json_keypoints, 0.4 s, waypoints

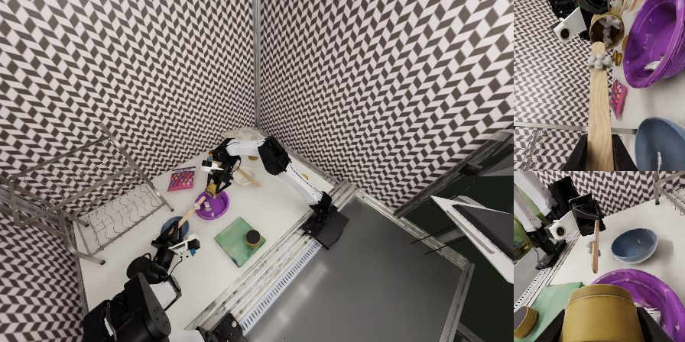R 404 -20 127, -32 91 -25, 88 19 -43, 62. L 363 176 133, 66 -75 -7, -21 -9 -97, 19. Camera -33 141 765, 45 -45 -77, -71 -71 0
{"right": {"points": [441.9, -129.8, 156.8, 367.4, -27.9, 144.7, 440.0, -12.1, 109.6]}, "left": {"points": [283.7, 265.3, 141.3, 359.0, 173.9, 113.6, 367.1, 177.4, 152.1]}}

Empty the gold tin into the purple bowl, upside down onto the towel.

{"right": {"points": [442.5, -129.5, 157.2, 385.4, -24.0, 136.3, 422.0, -16.0, 118.1]}, "left": {"points": [297.4, 229.2, 134.5, 374.1, 138.7, 113.6, 380.1, 141.7, 132.4]}}
